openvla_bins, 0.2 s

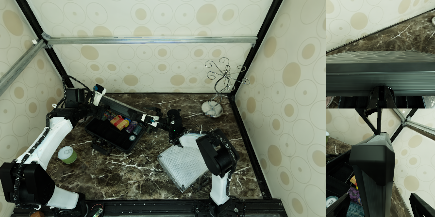R -104 43 869, -90 -29 33, 32 -95 5, 89. L -290 -9 840, 37 -14 92, 88 38 -30, 9. Camera 892, 1 -64 -77

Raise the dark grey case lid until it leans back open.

117 125 132 128 128 128 241 128 128 128 128 128 127 10
